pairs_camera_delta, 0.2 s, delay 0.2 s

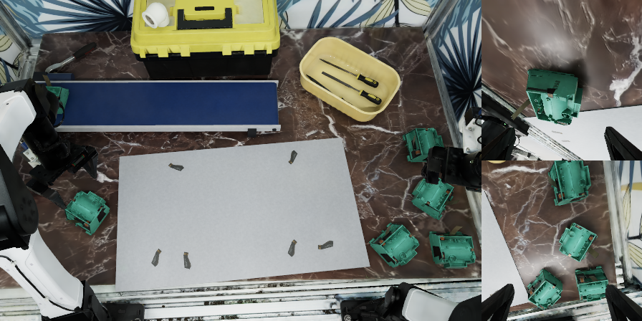R 409 30 741, 5 17 98, 98 18 -8, 93. L -359 61 834, 14 70 70, 48 -67 56, 92. Camera 871, 0 -39 -92

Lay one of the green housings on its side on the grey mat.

R: position x=+0 y=+0 z=+0 rotation rx=+0.1 ry=+0.0 rz=+0.0 | L: position x=+0 y=+1 z=-4 rotation rx=-0.7 ry=+0.1 rz=-0.7 grip=+1
